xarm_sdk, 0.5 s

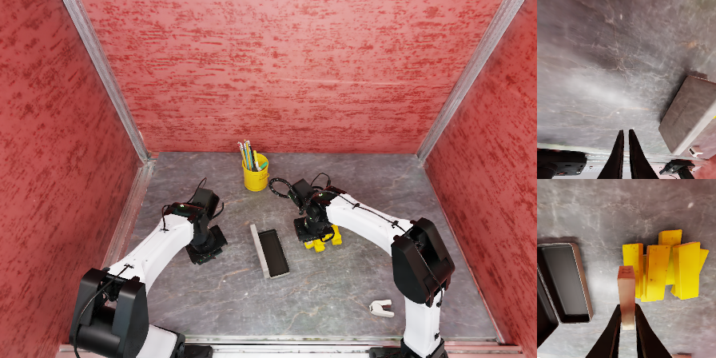R 333 -64 74, 16 3 -99, 27 -96 2, 14. L 255 215 98, 8 -15 -99, 51 -85 17, 5. Camera -103 68 888, 63 -1 -78, 1 -100 1
right.set_servo_cartesian([332.7, -63.7, 73.9, 179.0, -9.4, 15.7])
right.set_gripper_position(135)
left.set_servo_cartesian([254.9, 215.3, 98.5, 170.3, 0.6, 30.8])
left.set_gripper_position(45)

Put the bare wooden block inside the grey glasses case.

right.set_servo_cartesian([326.9, 7.4, 77.3, 179.3, -2.0, 16.9])
right.set_gripper_position(98)
left.set_servo_cartesian([254.7, 215.4, 98.2, 170.4, 0.6, 30.8])
left.set_gripper_position(33)
